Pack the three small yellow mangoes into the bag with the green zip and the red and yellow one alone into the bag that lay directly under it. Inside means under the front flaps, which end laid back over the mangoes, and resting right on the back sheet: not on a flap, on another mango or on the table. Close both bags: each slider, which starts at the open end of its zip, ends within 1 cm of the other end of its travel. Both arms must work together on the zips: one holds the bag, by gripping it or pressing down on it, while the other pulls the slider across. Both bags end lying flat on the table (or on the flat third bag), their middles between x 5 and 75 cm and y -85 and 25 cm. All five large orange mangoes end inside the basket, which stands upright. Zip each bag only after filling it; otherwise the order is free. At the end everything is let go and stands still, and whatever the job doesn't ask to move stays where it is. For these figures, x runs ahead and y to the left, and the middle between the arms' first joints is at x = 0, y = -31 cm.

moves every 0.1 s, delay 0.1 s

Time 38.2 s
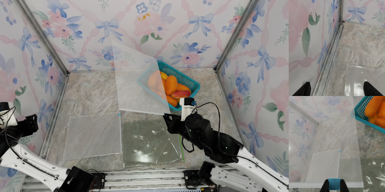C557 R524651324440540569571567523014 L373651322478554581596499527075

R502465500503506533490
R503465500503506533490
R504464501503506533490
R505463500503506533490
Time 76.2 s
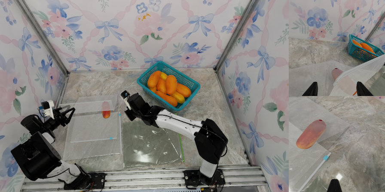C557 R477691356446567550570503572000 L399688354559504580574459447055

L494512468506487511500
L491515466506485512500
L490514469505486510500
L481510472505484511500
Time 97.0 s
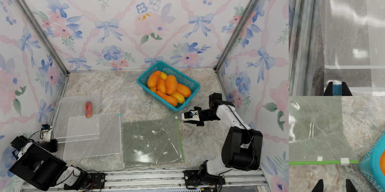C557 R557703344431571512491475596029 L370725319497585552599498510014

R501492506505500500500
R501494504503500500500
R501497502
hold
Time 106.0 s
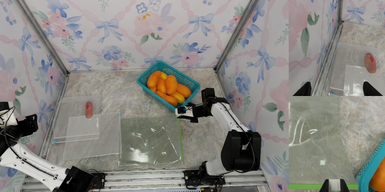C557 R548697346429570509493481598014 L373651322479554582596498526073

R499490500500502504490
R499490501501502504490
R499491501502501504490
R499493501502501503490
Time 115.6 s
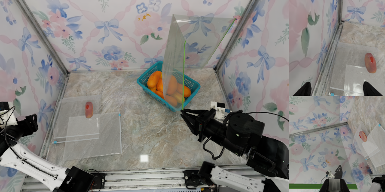C557 R534621311432529567510595469014 L373651322479554581596498526073

R495515491499484478490
R494510492503482479490
R490506493505481480490
R488506494506480481490
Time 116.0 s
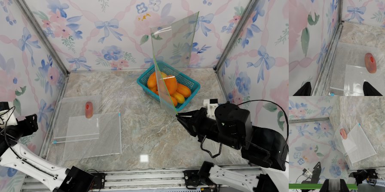C557 R531626310432547556536588470014 L373651322479554581596498526073

R487507496507480481490
R486507496507480482490
R487508498508480482490
R487508500508480482490
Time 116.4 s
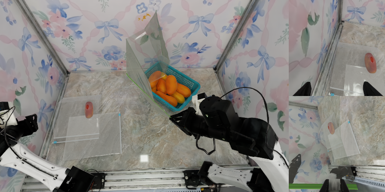C557 R525630310434560545559579482014 L373651322479554581596498526073

R490511504507480482490
R493511505508480482490
R496512508510481483490
R499514511512482484490
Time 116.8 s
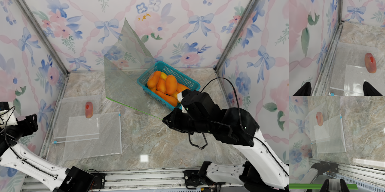C557 R520636312439571535576565500014 L373651322479554581596498526073

R502515516516484485490
R502518519518485486490
R503519524521485487490
R504514529524486489490
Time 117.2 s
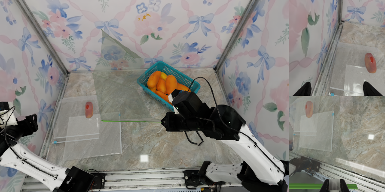C557 R520647315448579532585547523014 L373651322479554581596498526073

R506511533526486490490
R506510535527486491490
R506511537527486490490
R506511538527486490490
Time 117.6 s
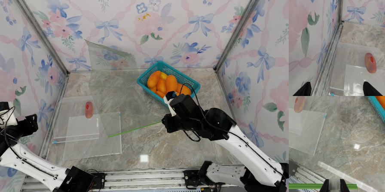C557 R522655321453580537585531542014 L373651322479554581596498526073

R506510538527486490490
R506509537527486491490
R505508535527486491490
R504507534528485491490
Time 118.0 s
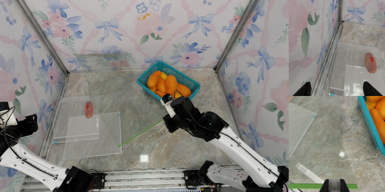C557 R525666329457578545580510559014 L373651322479554581596498526073

R504509534525488493490
R505512534521491496490
R504510532518494499490
R503512529514496502490
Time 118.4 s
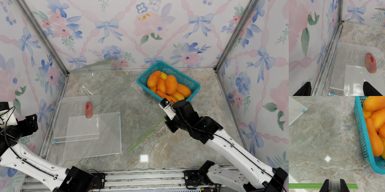C557 R528677335460576552572491569014 L373651322479554581596498526073

R501514526512497504490
R501516524509498506490
R499511521508498506490
R497509520507499507490
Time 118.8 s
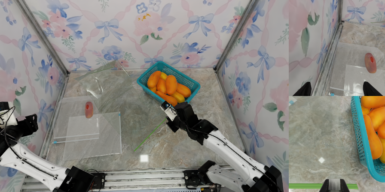C557 R532688340461574554570486570014 L373651322479554581596498526073

R496507518507499507490
R497507516506499506490
R498504514506500506490
R497501513505500506490
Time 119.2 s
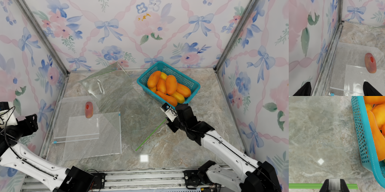C557 R532695343460573555569485571014 L373651322479554581596498526073

R497498512505500506490
R498498512504501505490
R498498511504501505490
R499499510504501505490
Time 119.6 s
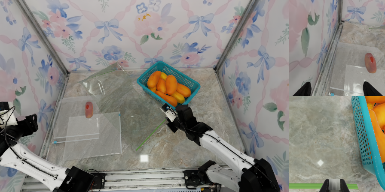C557 R533698344459572556569485571014 L373651322479554581596498526073

R499500509504501505490
R499498509503501505490
R498494509503501505490
R497491509503501505490
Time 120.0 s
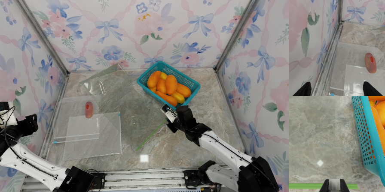C557 R533701345459572556569485570014 L373651322479554581596498526073

R497491508503500505490
R498492507503500504490
R498493506503501504490
R498494504502500502490
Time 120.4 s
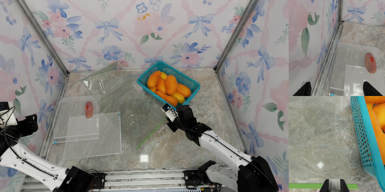C557 R533700346457570557570485570014 L373651322479554581596498526073

R499497502
hold
hold
hold
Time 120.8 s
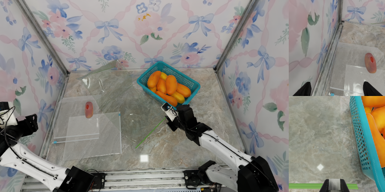C557 R532699347456569558570485570014 L373651322479554581596498526073

hold
R501508501
R502516501499501499490
R502524501
R503528500498500498490
R503527502
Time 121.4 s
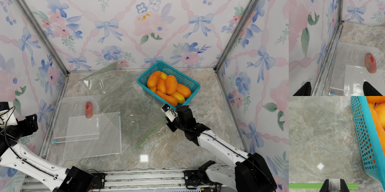C557 R533704347457570557570486570014 L373651322479554581596498526073

R502524504500500499490
R500515503
R499506502
hold
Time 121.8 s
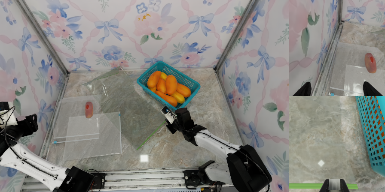C557 R534712347458572556570487570014 L373651322479554581596498526073

hold
R501502498500499499523
R501502498499499499523
R501502498499500499519
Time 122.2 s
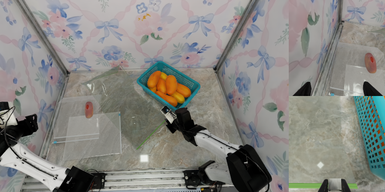C557 R533711348457570557570486570026 L373651322479554581596498526073

R501502498
R501502498
R501502498
R503488497
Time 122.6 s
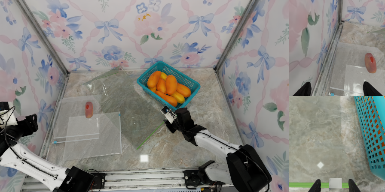C557 R533711348457570557570486570036 L373651322479554581596498526073

R504474495
R508459499499500500500
R510448506499500500500
R519449515494499499500
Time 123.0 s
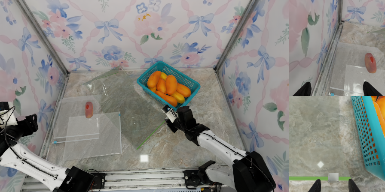C557 R535703348458570557570486570036 L373651322479554581596498526073

R525454519488497497500
R528469521485496497505
R526486518483494497505
R521501509482493497500
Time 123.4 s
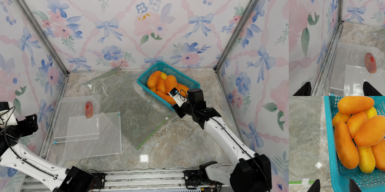C557 R543685360460572557572487568039 L373651322479554581596498526073

R520506510482492497511
R521504515483492498511
R521503517485493499506
R523507518484494499510
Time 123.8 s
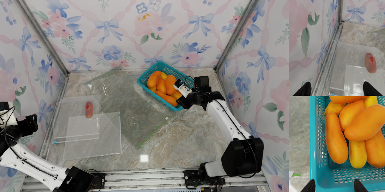C557 R552685369461581544570495571050 L373651322479554581596498526073

R521509516484494500510
R520509516484494500506
R512508505488495500500
R508511500490495501500
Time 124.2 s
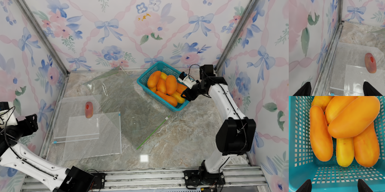C557 R560687379462587533568502573059 L373651322479554581596498526073

R505512497493496502500
R506512504495497502500
R507512505495498502500
R505509505496498502500
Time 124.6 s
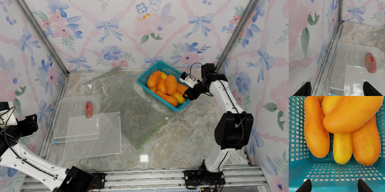C557 R563691380462588528567505574059 L373651322479554581596498526073

R503506504497498502500
R502505503497498502500
R502506503497498502500
R502506503497499502500
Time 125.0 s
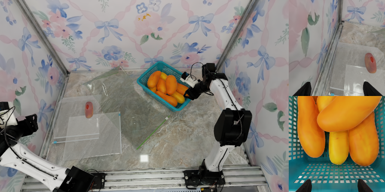C557 R565693382463589527566505575059 L373651322479554581596498526073

R502507502497499502500
R500504501497499502500
R499502501498499502500
R498500500498499502500
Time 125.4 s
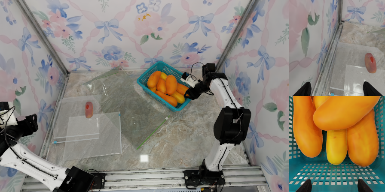C557 R566695383463589526566506575059 L373651322479554581596498526073

R498500500498499502500
R498500500498499502500
R498500499498499502500
R498502498497499502500
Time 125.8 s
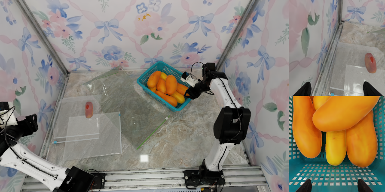C557 R566694384462589526565506575059 L373651322479554581596498526073

R499502497498500502500
R499501498
hold
hold
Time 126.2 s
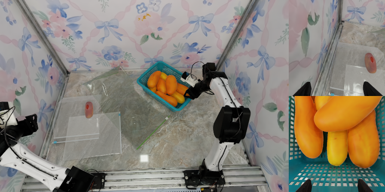C557 R566695384461589524565508576059 L373651322479554581596498526073

hold
R495512504499499500500
R490523510
R486533515
R483539517500498500500
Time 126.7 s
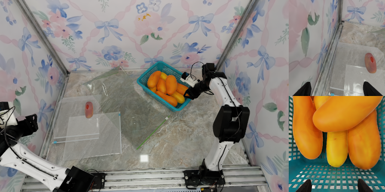C557 R565698385460589523565509576059 L373651322479554581596498526073

R481539516
R481536517
R483534517
R484536516
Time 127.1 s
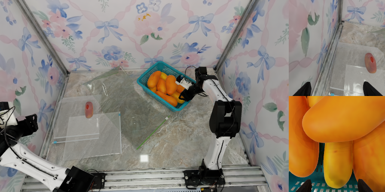C557 R560709389459589522563510577059 L373651322479554581596498526073

R485540514
R485544512
R490533509
R495521507501502498500
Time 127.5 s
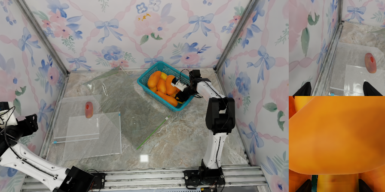C557 R555718392458588522562511577059 L373651322479554581596498526073

R499512505501502497500
R499509504501502497500
R499509503501501497495
R499509503501501497495
